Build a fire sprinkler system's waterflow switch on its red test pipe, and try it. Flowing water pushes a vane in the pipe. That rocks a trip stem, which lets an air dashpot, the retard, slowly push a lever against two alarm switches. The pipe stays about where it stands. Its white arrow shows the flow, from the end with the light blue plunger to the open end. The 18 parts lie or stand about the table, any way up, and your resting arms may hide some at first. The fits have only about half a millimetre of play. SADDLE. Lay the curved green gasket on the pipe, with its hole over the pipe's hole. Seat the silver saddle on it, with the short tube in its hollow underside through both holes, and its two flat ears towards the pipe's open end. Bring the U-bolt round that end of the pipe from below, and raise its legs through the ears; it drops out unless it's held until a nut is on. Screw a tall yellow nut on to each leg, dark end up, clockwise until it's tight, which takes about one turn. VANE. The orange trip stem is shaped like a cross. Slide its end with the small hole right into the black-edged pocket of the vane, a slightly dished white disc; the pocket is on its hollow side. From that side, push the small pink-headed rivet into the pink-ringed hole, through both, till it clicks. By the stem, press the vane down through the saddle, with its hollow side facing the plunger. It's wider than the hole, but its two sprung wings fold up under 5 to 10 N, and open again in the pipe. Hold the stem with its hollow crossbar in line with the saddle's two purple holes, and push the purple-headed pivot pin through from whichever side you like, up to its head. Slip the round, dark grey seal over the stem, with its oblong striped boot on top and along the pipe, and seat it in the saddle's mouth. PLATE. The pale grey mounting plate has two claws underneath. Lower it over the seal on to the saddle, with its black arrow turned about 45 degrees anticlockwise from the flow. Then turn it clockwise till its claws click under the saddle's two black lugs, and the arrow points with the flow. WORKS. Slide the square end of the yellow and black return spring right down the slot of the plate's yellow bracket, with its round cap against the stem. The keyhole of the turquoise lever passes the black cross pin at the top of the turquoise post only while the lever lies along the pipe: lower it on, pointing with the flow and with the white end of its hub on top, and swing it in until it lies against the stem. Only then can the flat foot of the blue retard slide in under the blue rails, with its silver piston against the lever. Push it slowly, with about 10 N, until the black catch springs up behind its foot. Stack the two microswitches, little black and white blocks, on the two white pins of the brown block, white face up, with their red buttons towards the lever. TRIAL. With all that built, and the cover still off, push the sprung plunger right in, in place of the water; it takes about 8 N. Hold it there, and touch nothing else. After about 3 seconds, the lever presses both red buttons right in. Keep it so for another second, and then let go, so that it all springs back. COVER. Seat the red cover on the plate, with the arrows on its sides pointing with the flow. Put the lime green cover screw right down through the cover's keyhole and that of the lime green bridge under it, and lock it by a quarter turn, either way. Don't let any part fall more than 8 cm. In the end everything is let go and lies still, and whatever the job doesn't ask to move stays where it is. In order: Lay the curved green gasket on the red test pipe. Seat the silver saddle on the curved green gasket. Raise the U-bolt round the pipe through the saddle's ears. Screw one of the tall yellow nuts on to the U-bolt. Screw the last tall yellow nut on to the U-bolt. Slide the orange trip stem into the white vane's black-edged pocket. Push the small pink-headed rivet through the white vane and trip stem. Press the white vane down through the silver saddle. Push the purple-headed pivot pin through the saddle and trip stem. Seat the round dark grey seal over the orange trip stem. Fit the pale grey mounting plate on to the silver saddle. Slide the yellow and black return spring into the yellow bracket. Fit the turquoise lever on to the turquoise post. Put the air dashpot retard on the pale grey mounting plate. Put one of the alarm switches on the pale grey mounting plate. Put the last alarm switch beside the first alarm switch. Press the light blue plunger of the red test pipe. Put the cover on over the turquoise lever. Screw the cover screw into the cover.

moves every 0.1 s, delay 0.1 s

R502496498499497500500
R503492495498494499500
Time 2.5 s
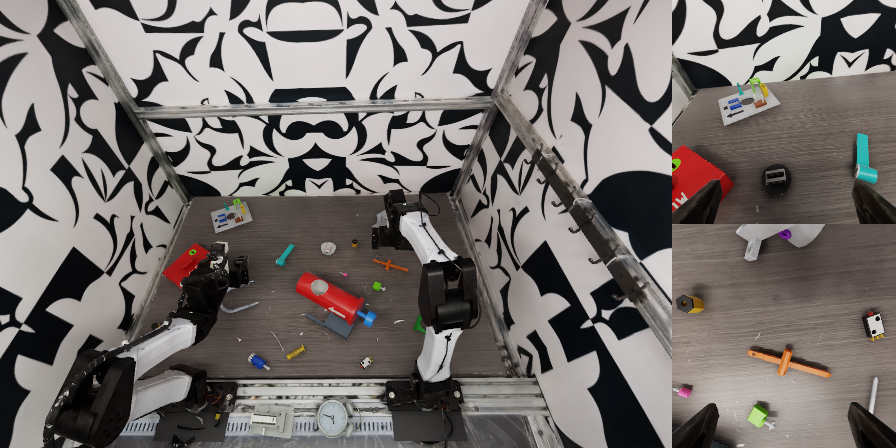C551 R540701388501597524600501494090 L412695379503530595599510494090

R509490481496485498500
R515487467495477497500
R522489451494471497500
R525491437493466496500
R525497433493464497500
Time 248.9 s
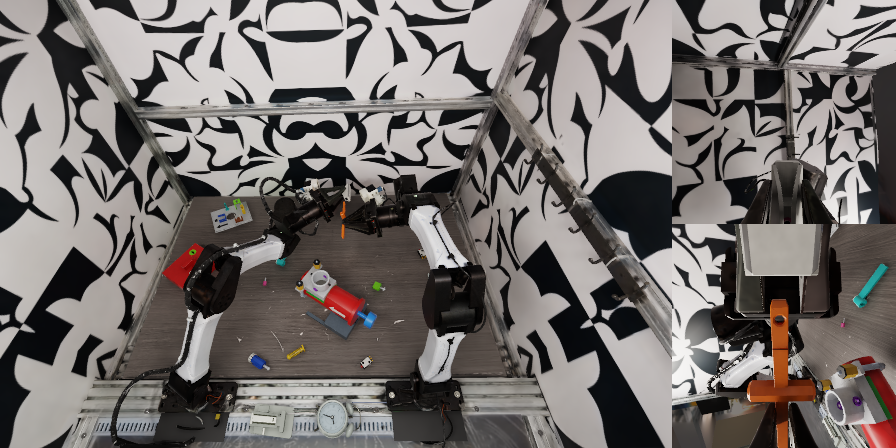C551 R500661380404527501527596504007 L504658413585475547475403494019

L497501496500498504490
L499503498500499503490
L499504499
L499505499
L499505499
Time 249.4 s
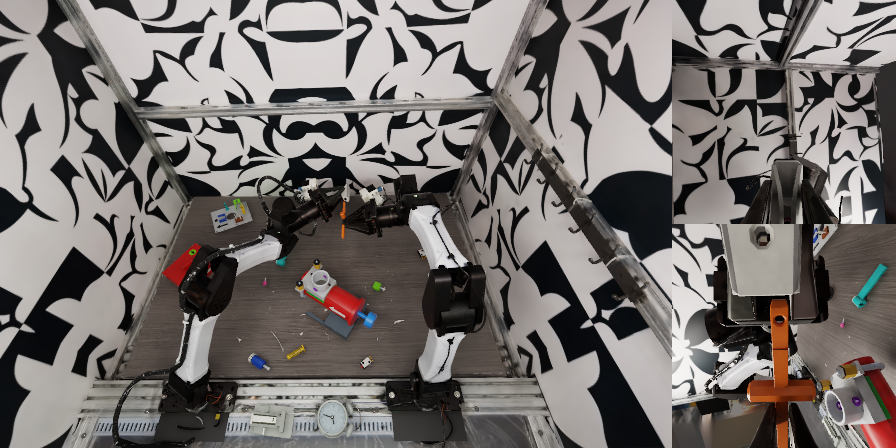C551 R500661380404527501527596504007 L503657412585477547478403493019

L499503499
hold
L499497500
L499497500
hold
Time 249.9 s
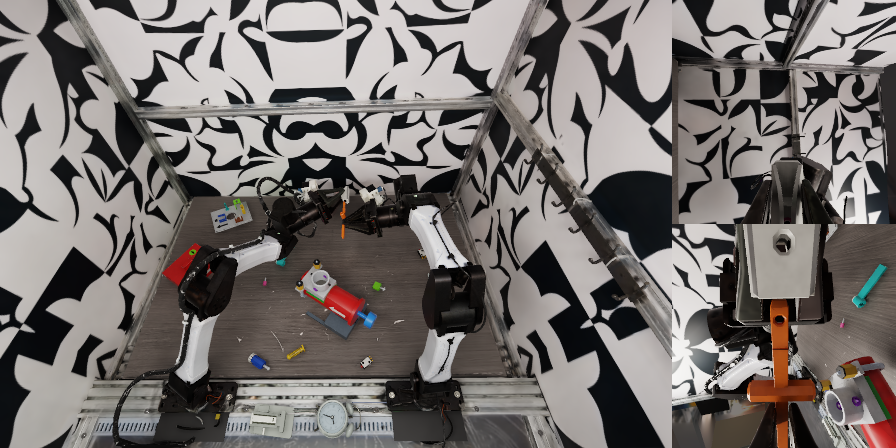C551 R500661380404527501527596504007 L503659411585479548480402493019

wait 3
L499501501501500498490
L497501502501500497490
L497500502501500497490
L498503502
L500505500
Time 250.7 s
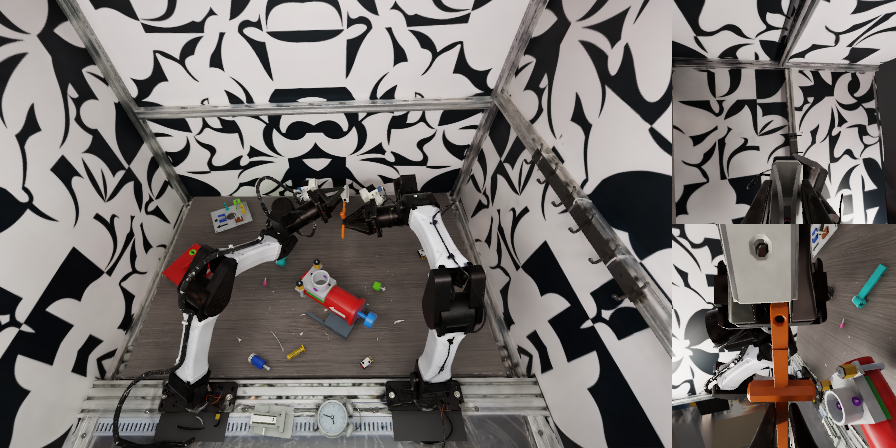C551 R500661380404527501527596504007 L503657411585477547478403491019

L502507499
L501507499
L501505498
L501504497
L501502497
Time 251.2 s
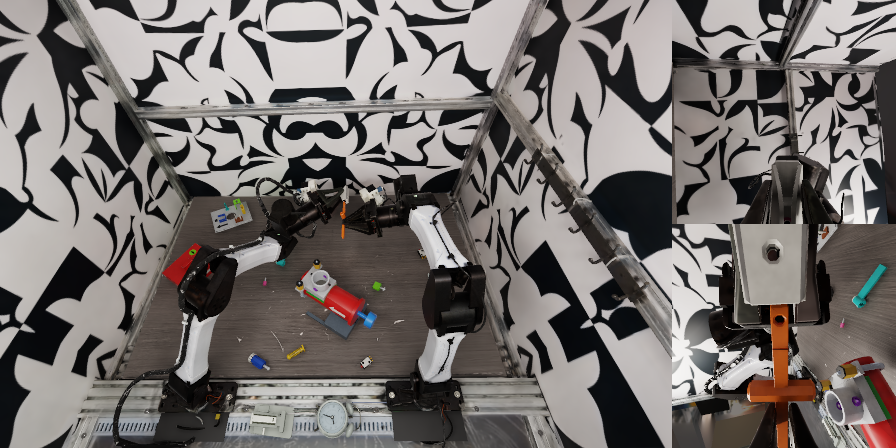C551 R500661380404527501527596504007 L503658411585477548478403492019

L501500497
L500498496
L500497496
L500497496
L500495495
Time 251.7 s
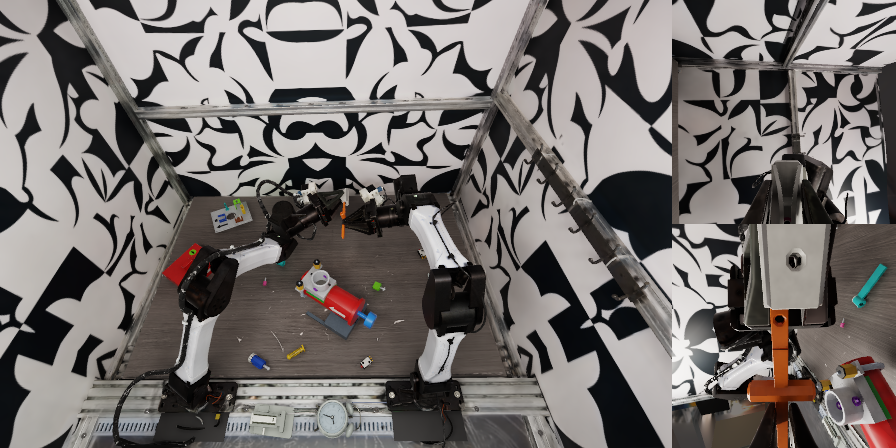C551 R500661380404527501527596504007 L503660410585478548479403493019

L500494494501502498490
L501494494501502498490
L501494494501502498490
L501494495501502498490
L501494495501502498490
L501494495501502498490
L501494495501502498490
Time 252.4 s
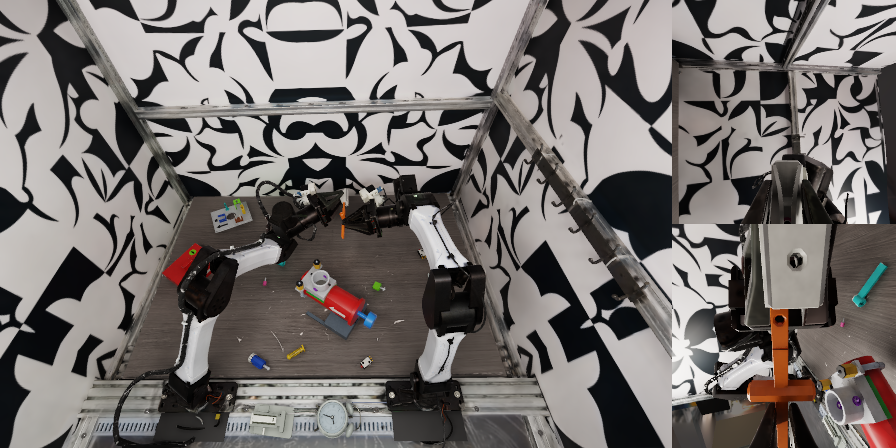C551 R500661380404527501527596503007 L502660410584478549479403493019

L501494496
L501494496
L502494496
L501494496
L501495497
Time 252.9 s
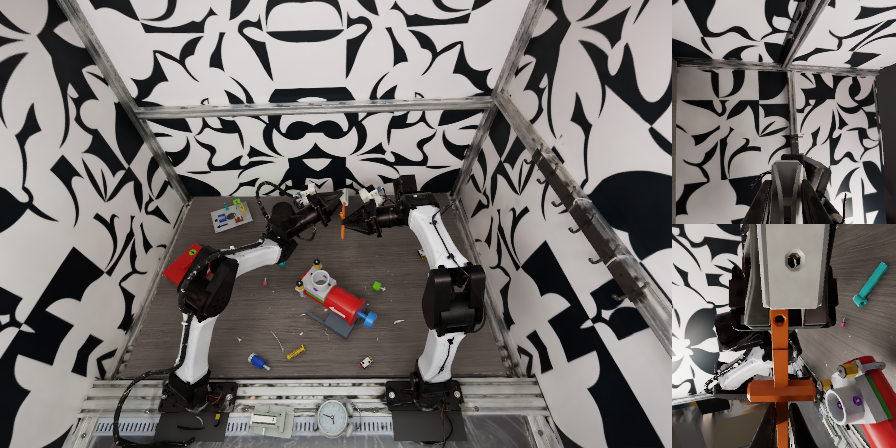C551 R500661379404527500527596504007 L502660410584477549477403493019

L501496497
L502496497
L502496497
L501497497
L502497497
L502497497
L501497497
L501497497
L501497497
L501498498
L501498498
L501498498
L501498498
L501498498
L501499498
L501499498
L501499498
R501501502 L501499498
R501501502 L501499498
L501499499
L500498501
L499498504
L499498505
L499497507
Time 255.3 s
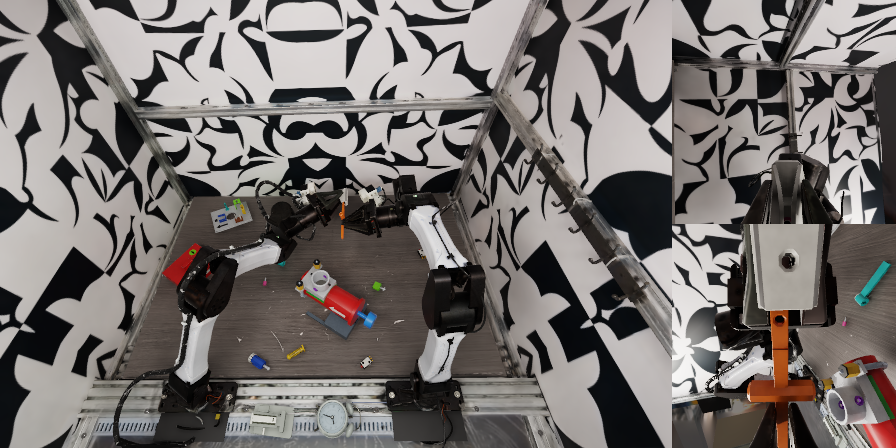C551 R500661379404527500527596504007 L502659409585476547477403492019

L498500509
R499500498 L496500512498495499490
R498501497 L496500513498495499490
R498501497 L495499513498495499490
R499501498 L495499513498494499490
R499501498 L495499513498494499490
R499501498 L496499512498495499490
R499501498 L498500510498495499490
R499501498 L498499509498495499490
R499501498 L498499509498495499490
R499501498 L497500508498495499490
L497500508498495499490
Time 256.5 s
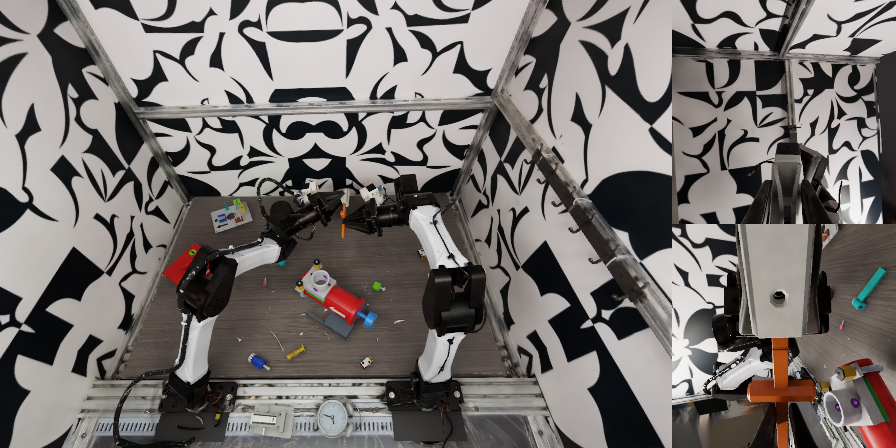C551 R501661380404527501527596505007 L503658408587476543477403492019

L497500507498494499490
L497500507498494499490
L497500506498494499490
L497500506498494499490
L497500506498494499490
L497500506498494499490
L497500506498494499490
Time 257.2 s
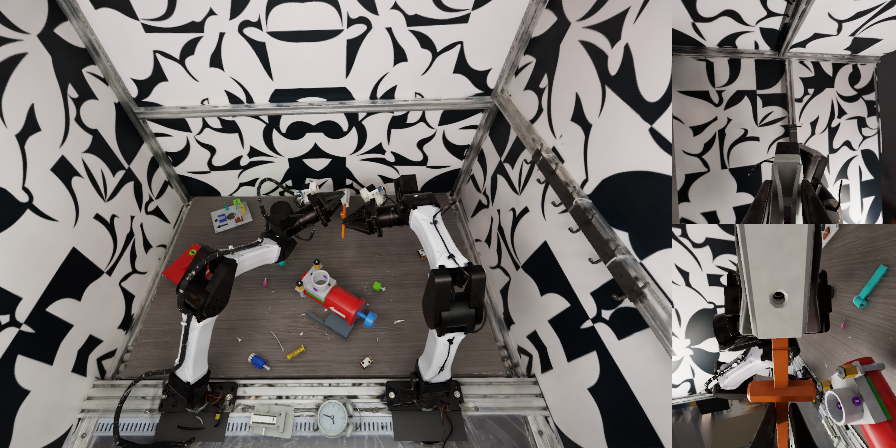C551 R501661380404527501527596504007 L503658407587476543477403492019

L497500507498494499490
L497500507498494499490
L497500507498494499490
L497499507498495499490
L497499507499495499490
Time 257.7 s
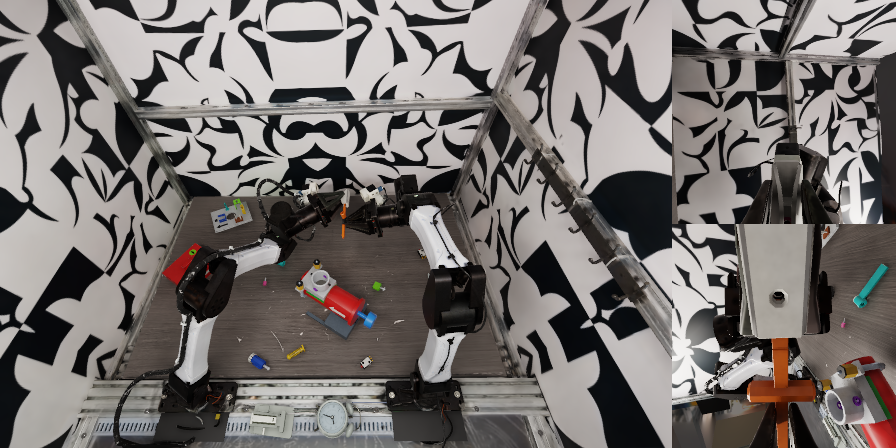C551 R501661380404526501526596504007 L503658407586476544477403492019

L496500506499496499490
L496500505
L496500504
L497500503
L497500503
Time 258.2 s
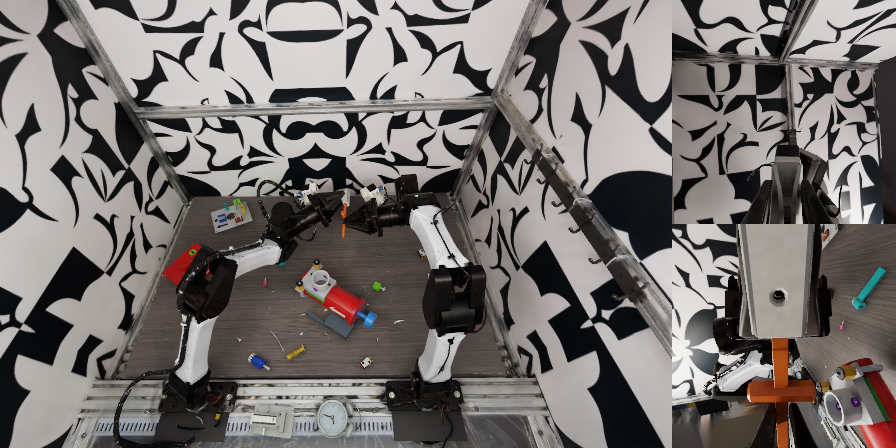C551 R501661380404527502527596505007 L503658408585476546477403493019

L497500503
L497500503
L497500503
L497500503
L498500502
L498500502
L498500502
L498500502
L498500502
L499500501
L499500500500501500490
L500500499501502500490
L500500499501503499490
L501500498501504499490
L501499496502505499490
L502499496502505499490
L503499494502505499490
L504499492502505499490
L504499491502505499490
L504499490502505499490
L503499489502504499490
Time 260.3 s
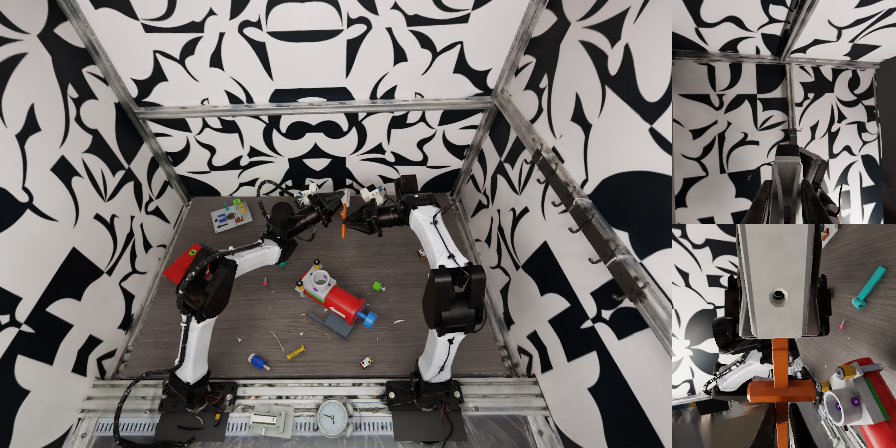C551 R501661380404527501527596504007 L503659408586477546477403493019

L502498489502504499490
R501498501 L502498489502504499490
R501498502 L502497489502504499490
R500498502 L503496489502504499490
R500498502 L503496488502504499490
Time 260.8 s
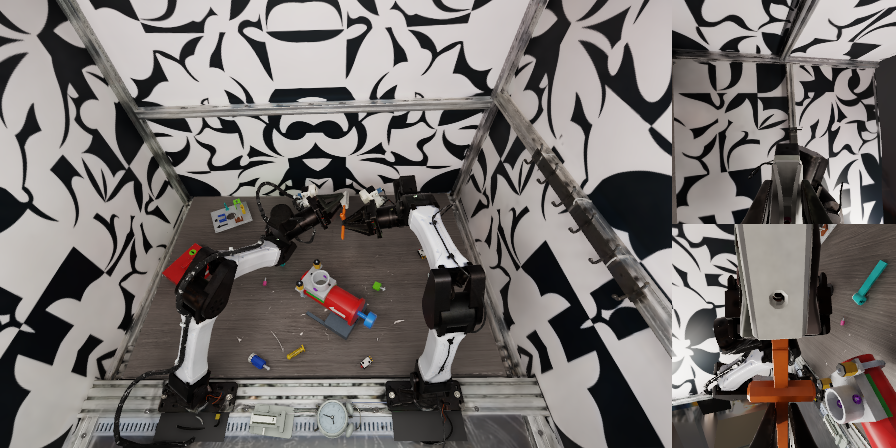C551 R500661379404527500527596502007 L502659407586476546477403493019

R500498502 L504496489502504499490
R500498503 L504496490502504499490
R501498503 L505496491502504499490
R501498502 L505497491501504499490
R501498501 L505497491501504499490
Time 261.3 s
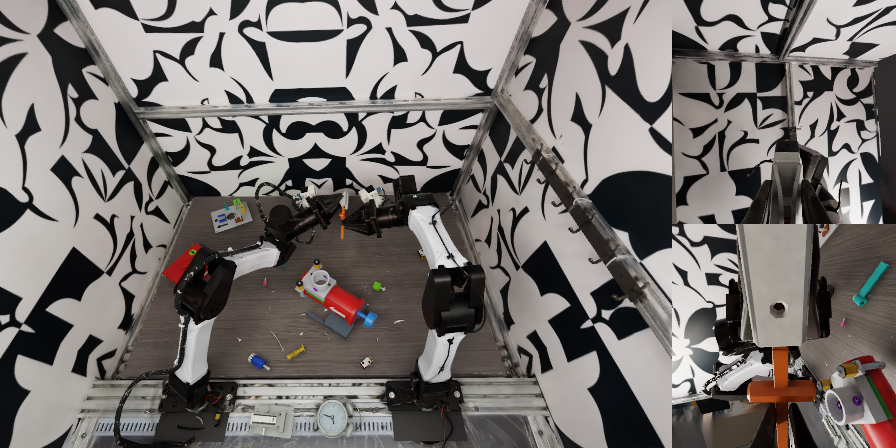C551 R500661379404527500527596504007 L502659406586476546477403492019

R501498501 L505498492501504499490
L504497493501504499490
L504498493501504500490
L504498494501503500490
L504499494502503500490
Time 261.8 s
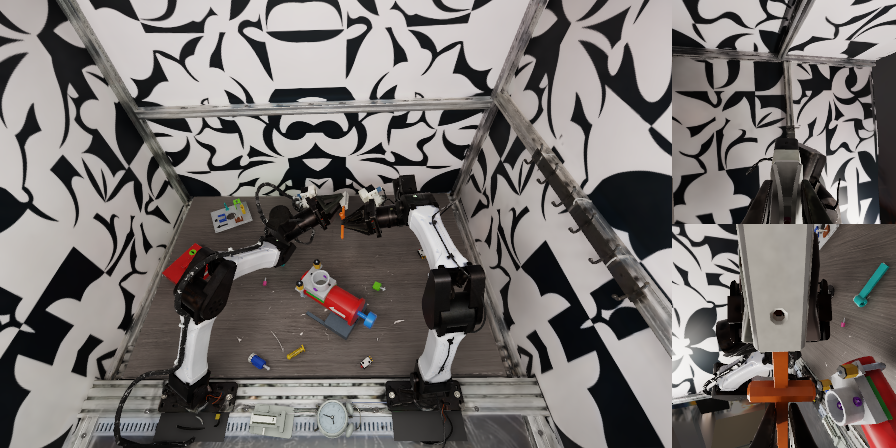C551 R500661380404527500527596504007 L502659405586475545476403493019

L504499495
L504499495
L504500496
L503500496
L503500496
L503500497
L503500497
L503500497
L503501497
L503501497
L502500497
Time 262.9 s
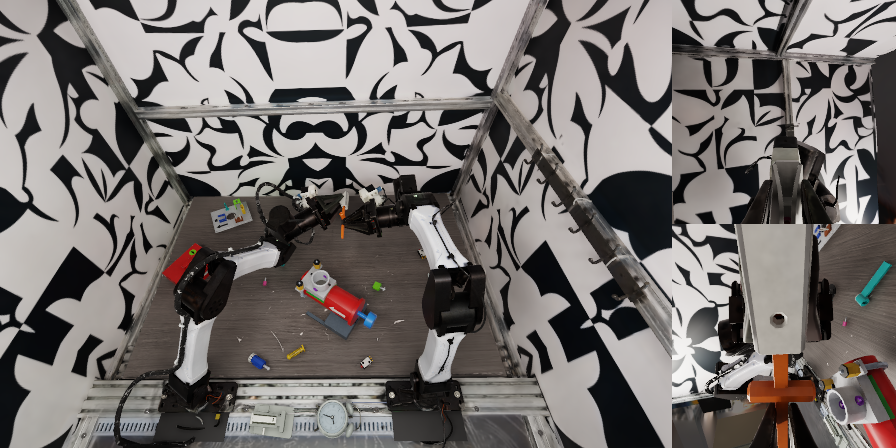C551 R500660379403526500526597504007 L502658405586474544475403492019

L502500498
L502501498
L502500498
L502500498
L502500498
L502500498
L502500498
L502501498
L502501499
L502501499
L502501499
L502501499
L501501499
hold
R500501501
R500501501 L501500498
R500502502 L501501497
R500502502 L501501497
R500502501 L501501496
R500502501 L501501495
R500502502 L501501494
R500502502 L501502494
R500502502 L501502495
R500502502 L501501495
R500501502 L501501495
